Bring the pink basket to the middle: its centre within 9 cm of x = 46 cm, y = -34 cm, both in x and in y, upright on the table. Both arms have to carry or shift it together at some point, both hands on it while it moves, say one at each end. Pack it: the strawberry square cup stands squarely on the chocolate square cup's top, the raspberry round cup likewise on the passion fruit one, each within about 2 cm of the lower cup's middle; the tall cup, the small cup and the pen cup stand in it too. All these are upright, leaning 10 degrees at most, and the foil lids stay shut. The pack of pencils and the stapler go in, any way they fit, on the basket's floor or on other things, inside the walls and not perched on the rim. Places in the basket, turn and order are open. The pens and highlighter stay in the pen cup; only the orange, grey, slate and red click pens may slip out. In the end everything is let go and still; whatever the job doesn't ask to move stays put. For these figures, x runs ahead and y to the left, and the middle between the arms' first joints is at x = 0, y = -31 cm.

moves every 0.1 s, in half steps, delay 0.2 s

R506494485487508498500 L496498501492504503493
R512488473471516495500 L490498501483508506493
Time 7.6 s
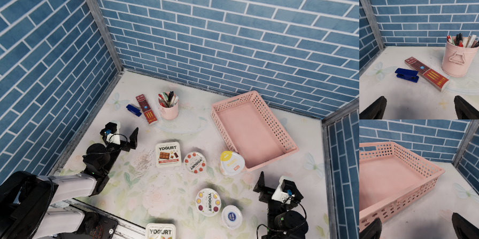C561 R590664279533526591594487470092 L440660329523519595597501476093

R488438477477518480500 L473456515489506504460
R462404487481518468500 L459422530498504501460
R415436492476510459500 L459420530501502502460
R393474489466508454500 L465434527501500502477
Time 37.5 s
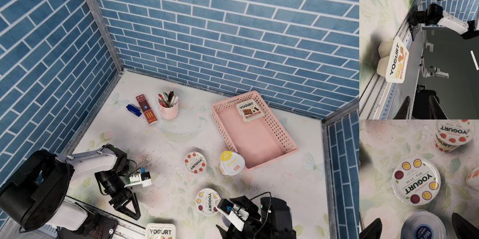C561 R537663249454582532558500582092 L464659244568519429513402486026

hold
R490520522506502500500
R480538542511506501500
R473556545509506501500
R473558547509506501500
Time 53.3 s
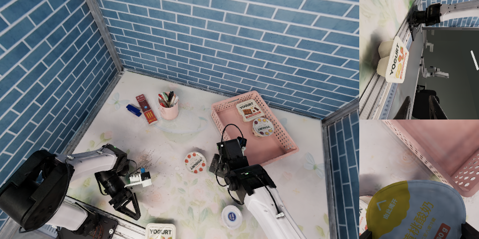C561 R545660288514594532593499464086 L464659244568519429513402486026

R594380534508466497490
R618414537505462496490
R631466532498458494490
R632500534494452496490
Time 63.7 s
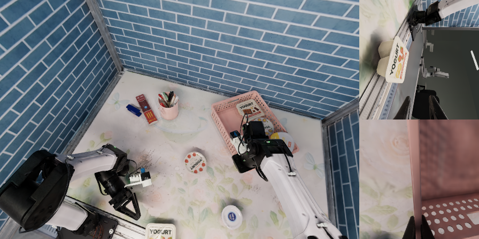C561 R562670293509599507593489535007 L464659244568519429513402486026

R500508500
R501508502
R501508502500502500500
R496508499500504500500
R491508497500508500500
R479508492500512500500
R470508487500516500500
R458508480498522501500
R447508473499528503500
R431508464497530505500
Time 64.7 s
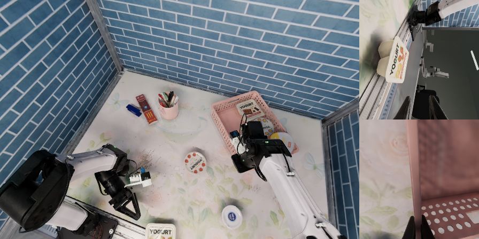C561 R562670293511599508594487533007 L464659244568519429513402486026

R422508454494532506500
R415508448492534509500
R413508442491532511500
R412508439489530512500
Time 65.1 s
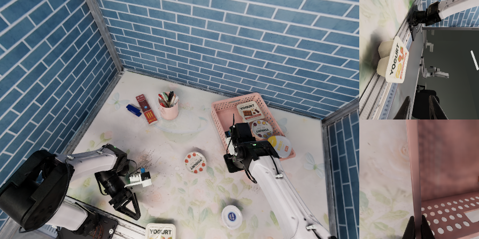C561 R553670293515598511596483521007 L464659244568519429513402486026

R412508437487528513500
R416508437485526511500
R422508435483522512500
R433508438483518512500
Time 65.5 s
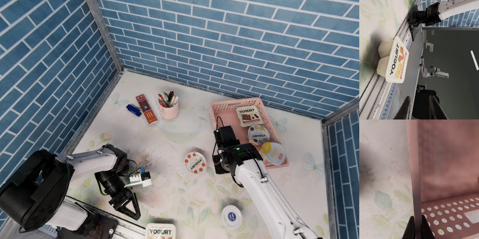C561 R544670291516598512598483511007 L464659244568519429513402486026

R441508442482516510500
R451508447482512510500
R456506449482508510500
R465506453482506510500
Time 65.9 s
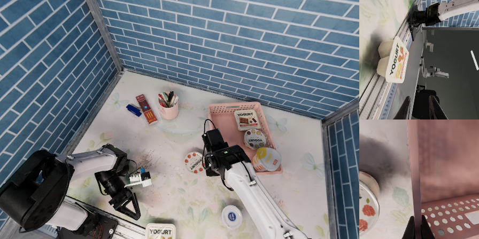C561 R537670288515598512599484505007 L464659244568519429513402486026

R470506455482504508500
R475506456484504508500
R475506456484504508500
R475506458484504508530
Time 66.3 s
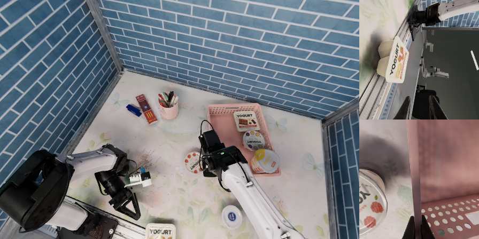C561 R535670288515598512599485503007 L464659244568519429513402486026

R477506457484504508530
R482504464485502507518
R496496480492502503500
R503496484
